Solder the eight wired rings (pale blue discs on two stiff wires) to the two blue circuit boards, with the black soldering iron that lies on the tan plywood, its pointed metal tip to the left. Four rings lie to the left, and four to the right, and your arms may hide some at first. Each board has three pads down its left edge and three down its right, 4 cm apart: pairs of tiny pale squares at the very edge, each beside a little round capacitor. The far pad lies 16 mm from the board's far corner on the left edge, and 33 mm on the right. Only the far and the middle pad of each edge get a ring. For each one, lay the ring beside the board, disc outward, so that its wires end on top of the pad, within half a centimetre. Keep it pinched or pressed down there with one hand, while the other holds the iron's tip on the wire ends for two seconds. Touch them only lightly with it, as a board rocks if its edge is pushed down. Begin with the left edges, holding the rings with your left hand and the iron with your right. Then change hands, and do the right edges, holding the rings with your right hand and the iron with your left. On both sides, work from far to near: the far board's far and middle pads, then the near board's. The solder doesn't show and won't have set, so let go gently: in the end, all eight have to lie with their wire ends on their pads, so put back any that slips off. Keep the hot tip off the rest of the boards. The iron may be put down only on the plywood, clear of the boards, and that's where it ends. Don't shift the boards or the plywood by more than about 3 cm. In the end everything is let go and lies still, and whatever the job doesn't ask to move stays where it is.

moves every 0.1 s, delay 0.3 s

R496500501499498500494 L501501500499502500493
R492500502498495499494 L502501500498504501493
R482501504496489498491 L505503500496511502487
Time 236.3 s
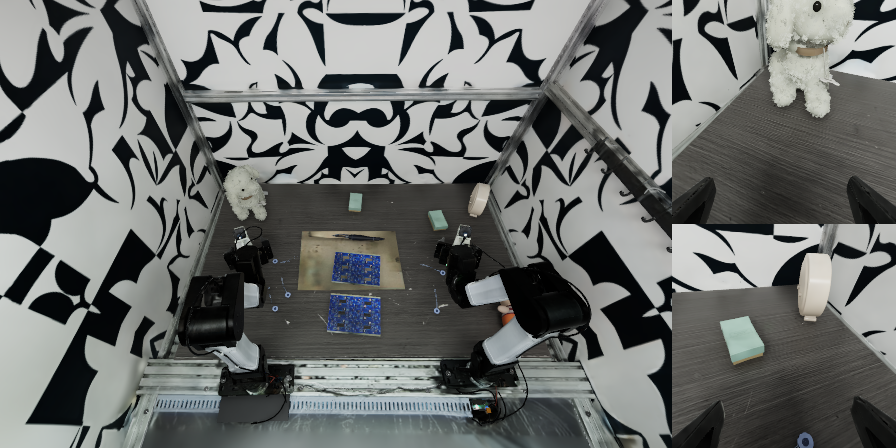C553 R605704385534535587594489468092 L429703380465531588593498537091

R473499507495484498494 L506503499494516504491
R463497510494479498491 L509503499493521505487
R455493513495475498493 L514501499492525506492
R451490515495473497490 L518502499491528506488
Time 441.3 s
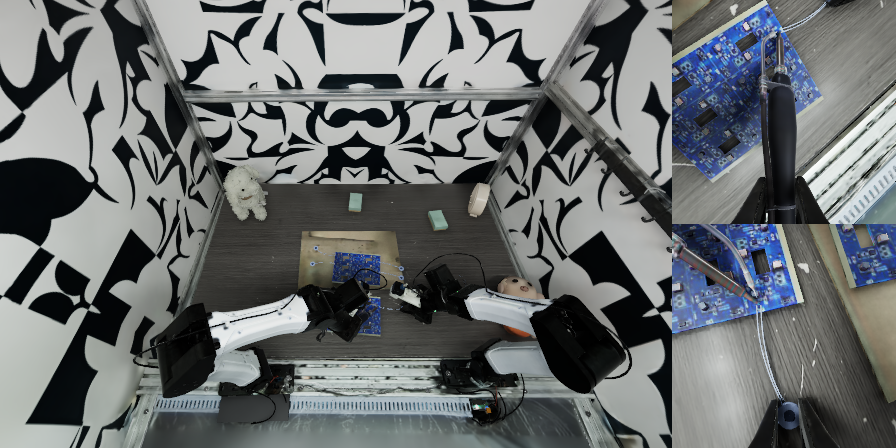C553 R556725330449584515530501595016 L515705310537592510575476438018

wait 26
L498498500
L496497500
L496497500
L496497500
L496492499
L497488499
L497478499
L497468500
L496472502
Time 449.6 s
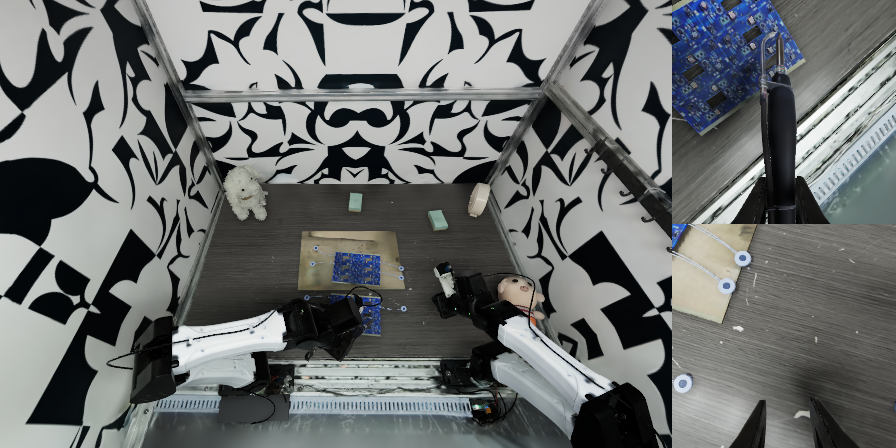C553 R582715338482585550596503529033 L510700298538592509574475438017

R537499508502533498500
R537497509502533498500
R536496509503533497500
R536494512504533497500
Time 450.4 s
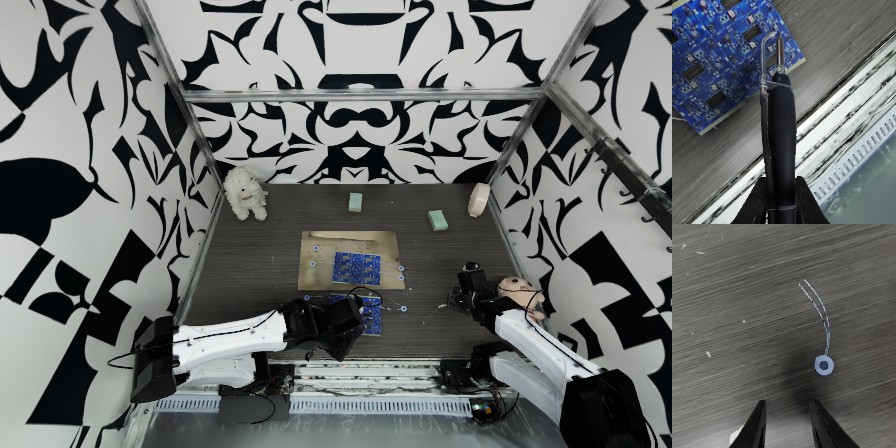C553 R601720341516588545595500467033 L510700298538592509574475438017

R518491515508516497500
R515492515507512497500
R512493514507509497500
R510492514507507496500
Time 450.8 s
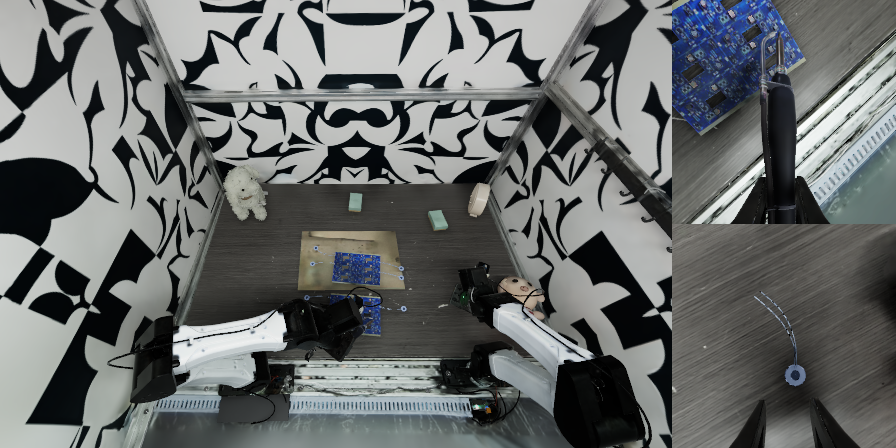C553 R605721342522587544589500454033 L510700298538592509574475438017

R509494512507505496500
R508497511506504496500
R508497509505504496500
R508499506504504496500
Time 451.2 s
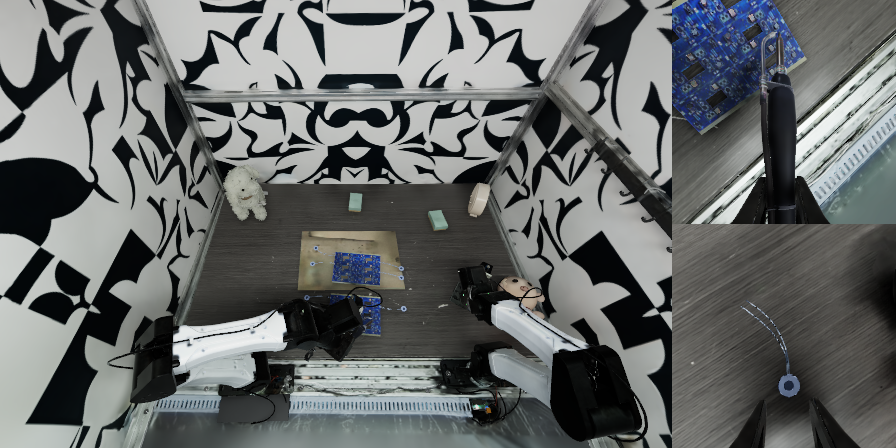C553 R607721343525587543586501448033 L509700298538592509574476438017

R508500505504504496500
R508500504504503496500
R508499504503503496500
R507497505503503496500
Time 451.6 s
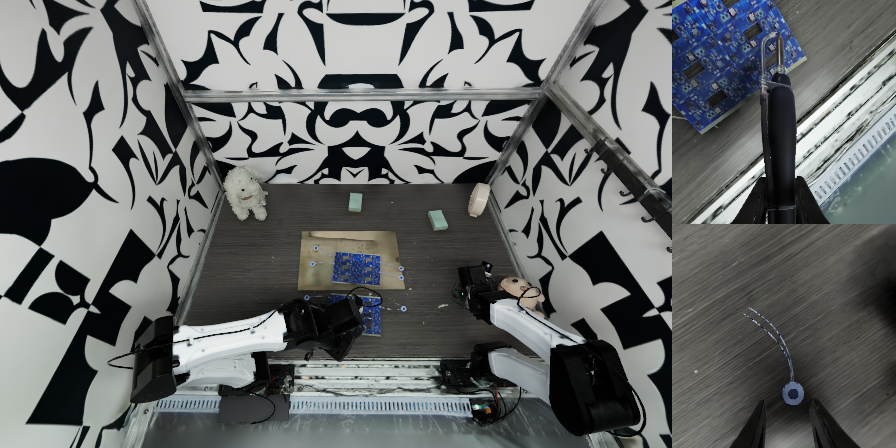C553 R607722345525586545585502448033 L509700298538592509574476438017

R507496505503503496500
R507495505503503496500
R507494505504503496500
R506495504503502497500
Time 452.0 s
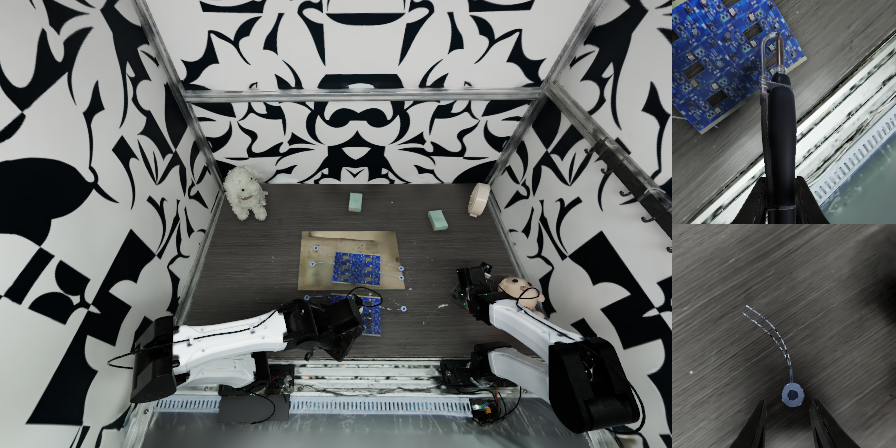C553 R607723345526586544585502447033 L509700298538592509574476438017

R504496503502502498500
R503498502
R502499501
hold
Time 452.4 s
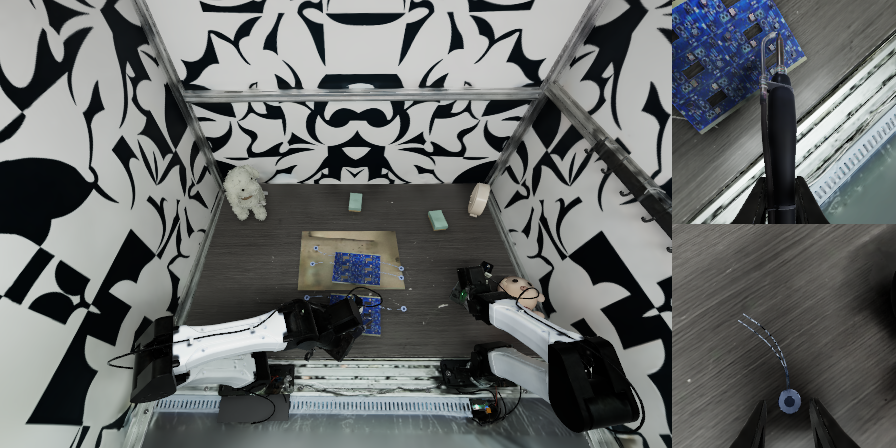C553 R608722346528584546584501446033 L509700298538592509574476438017

hold
hold
R499501500
R499503500
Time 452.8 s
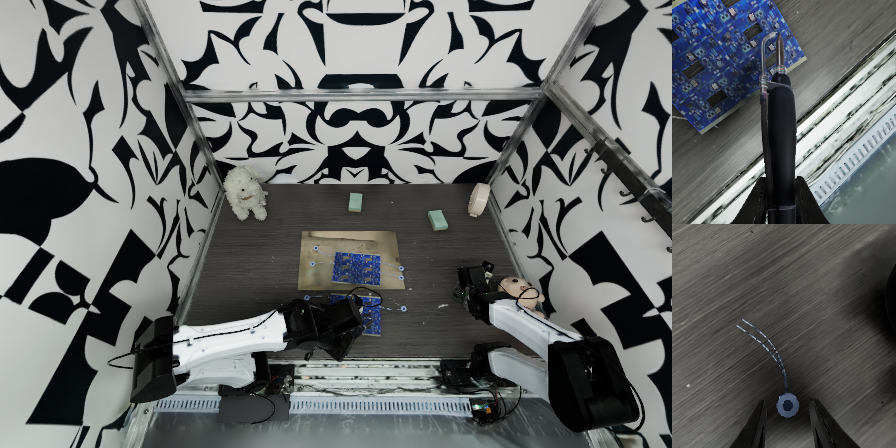C553 R609722346530583546584501445033 L509700298538592509574476438017

R499506500
R499509500
R499510499
R500511498
R500507499
R500505500
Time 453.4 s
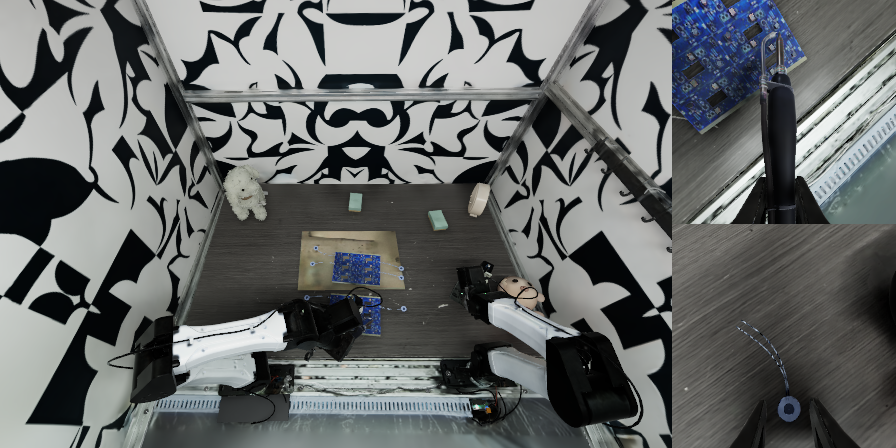C553 R609723346530584546583501445033 L509700298538592509574476438017

R499503500
R499503499
R499503497
R499503497
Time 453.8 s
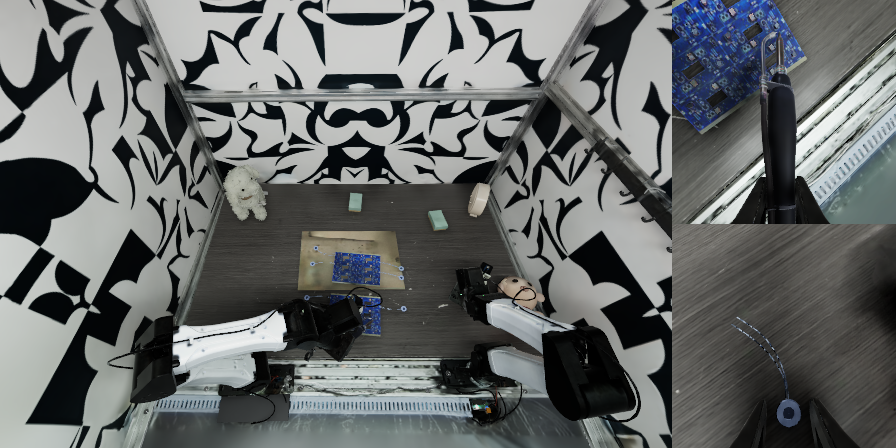C553 R609725346530583546583501445033 L509700298538592509574476438017

R500503497499499500495
R499502498500499500495
R499501499500499500494
R499501498499499500494
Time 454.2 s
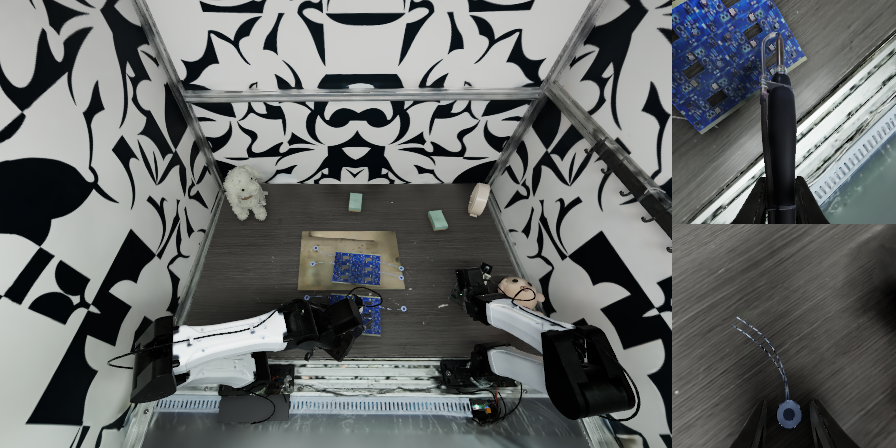C553 R609725346530583546583501445032 L509700298538592509574476438017

R500501498499499500494
R500501498499499500494
R500501498499499500494
R499501498499499500494
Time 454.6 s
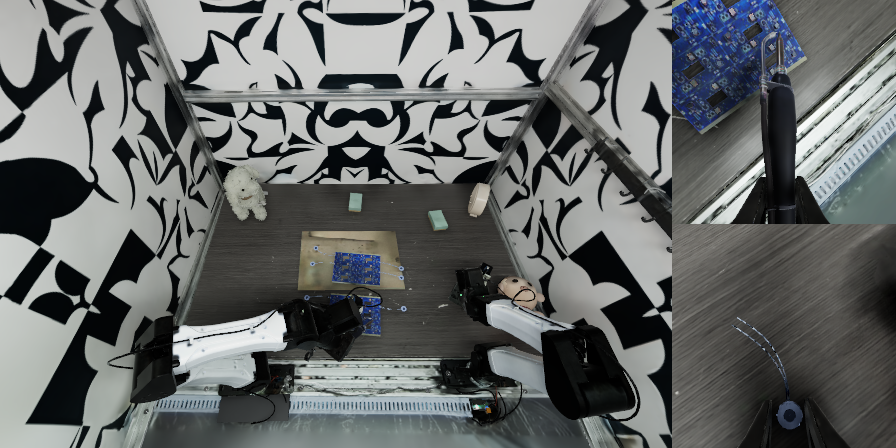C553 R609725347530583547583502445024 L509700298538592509574476438017

R499501498499500500494
R499501498499500500494
R500501498499500500494
R501501498499500500495
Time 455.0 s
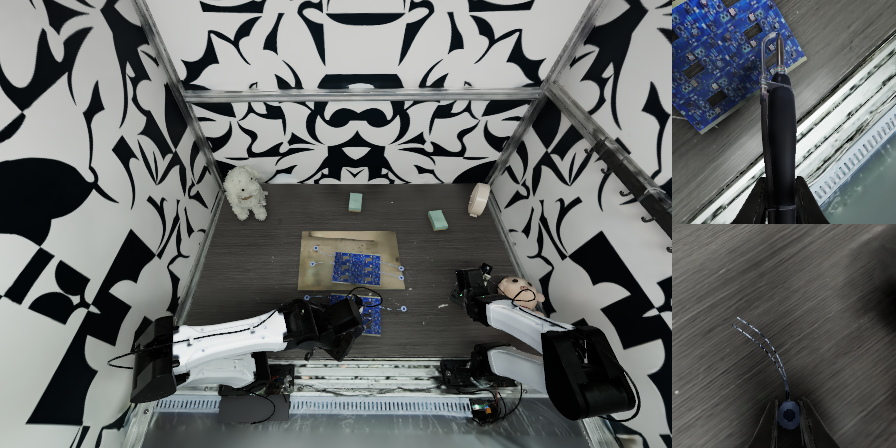C553 R609725346530583547584501445017 L509700298538592509574476438017

R500501498499500500495
R499496499499500500507
R500492499
R501481499
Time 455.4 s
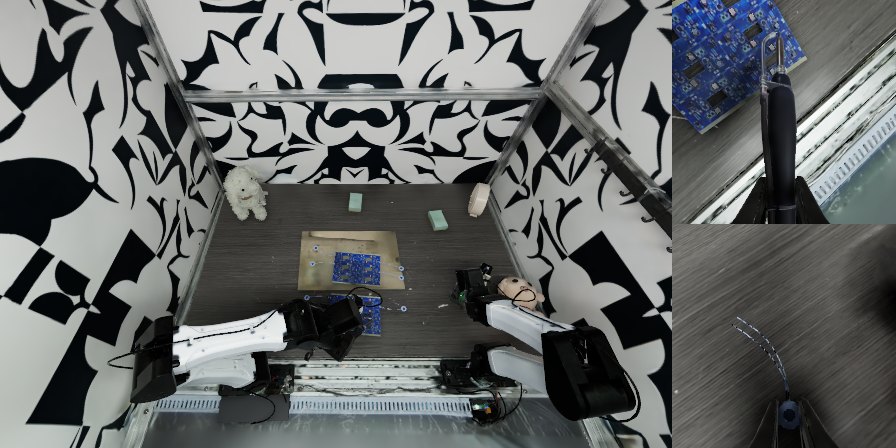C553 R609725346530583547584501445016 L509700298538592509574476438017

R500470502
R499472507
R498480508
R499492504
